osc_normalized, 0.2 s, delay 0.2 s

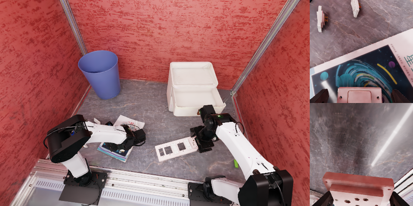R 197 -228 132, 4 17 -99, -93 -36 -9, 69. L 220 212 47, 44 55 -71, 77 -64 -1, 78. Camera -114 -32 821, 62 4 -78, 10 -99 2

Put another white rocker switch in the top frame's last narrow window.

[0.000, 0.000, 0.000, 0.000, 0.000, 0.000, -0.23, -0.002, 0.002, -0.001, 0.000, 0.000, 0.000, 0.57]
